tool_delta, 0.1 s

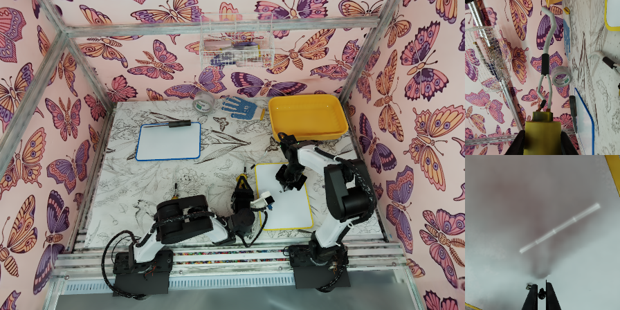R 203 944 409, -7 99 -10, 82 0 -57, 7. L 23 862 400, -2 2 100, -19 98 -3, 31. Camera 974, -1 86 51, 100 1 0

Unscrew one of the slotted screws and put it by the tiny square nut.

R500500501501500501515 L500500500500500500469
